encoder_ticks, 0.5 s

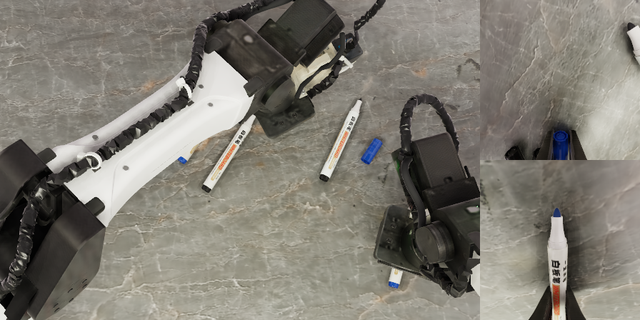R joints 22 92 50 -48 1 33, 235 -208 14, 0 0 -100, -20 -98 0, 13. L joints -39 139 117 -52 0 17, 417 -34 15, 20 -19 -96, -83 -56 -6, 14. Camera 163 -5 751, 22 2 -98, 11 -99 0
2297,3098,2618,1504,2054,2426,13,1601,3627,3381,1462,2053,2242,14

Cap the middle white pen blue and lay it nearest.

2297,3087,2631,1481,2054,2420,0,1615,3608,3428,1389,2092,2125,0
